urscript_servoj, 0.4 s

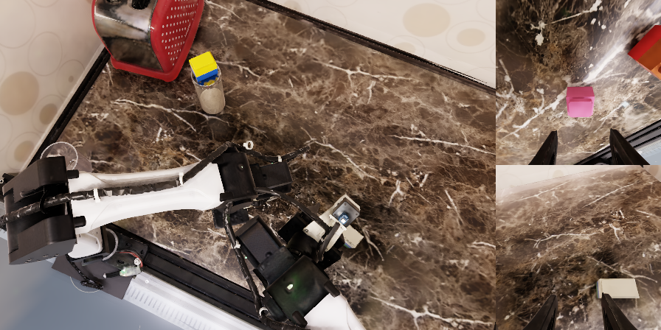R joints 65 86 58 -51 54 78, 244 -111 150, 78 -23 -59, -31 -95 -4, 44. L joints -53 103 73 -67 0 2, 188 83 65, -9 10 -99, -79 -61 1, 50. Camera 130 -3 771, 23 11 -97, 41 -91 -1
servoj([1.1391, 1.4938, 1.0149, -0.8916, 0.9416, 1.3565]) # right
rq_move(136) # right
servoj([-0.9226, 1.8026, 1.2716, -1.1649, 0.0040, 0.0402]) # left
rq_move(122) # left

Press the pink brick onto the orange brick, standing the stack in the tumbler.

servoj([0.6850, 1.4917, 1.1584, -0.7956, 0.7137, 0.9382]) # right
rq_move(134) # right
servoj([-0.9132, 1.7787, 1.2701, -1.1516, 0.0038, 0.0674]) # left
rq_move(121) # left
